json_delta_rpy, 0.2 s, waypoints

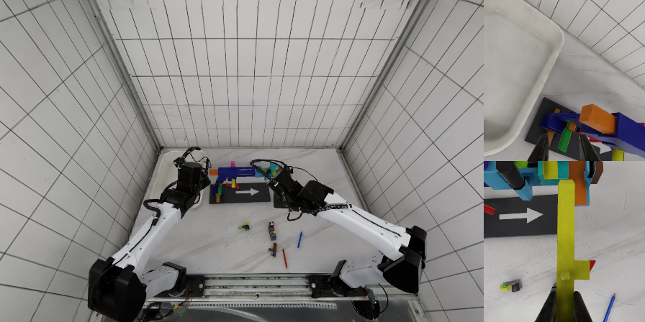R 266 -100 222, 56 2 -83, -1 -100 -4, 13. L 358 234 228, 80 0 -60, 34 -82 46, 22. Camera -120 61 893, 65 0 -76, 0 -100 0

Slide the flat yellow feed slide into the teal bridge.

{"right": {"position": {"x": 17.0, "y": 11.2, "z": -12.5}, "rotation": {"roll": -1.9, "pitch": 0.5, "yaw": 1.0}, "grip": 0.00}, "left": {"position": {"x": 9.5, "y": 39.2, "z": 0.7}, "rotation": {"roll": 4.1, "pitch": 4.8, "yaw": 2.7}}}
